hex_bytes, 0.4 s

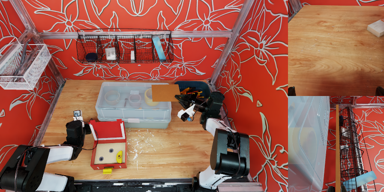R 166 629 520, -88 1 47, 0 -100 1, 4. L -365 797 484, -20 40 89, 98 8 19, 96. Camera 877, -1 76 64, 100 1 0

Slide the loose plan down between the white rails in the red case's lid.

8D18808A98927E3BCBFFF800800800800800800000
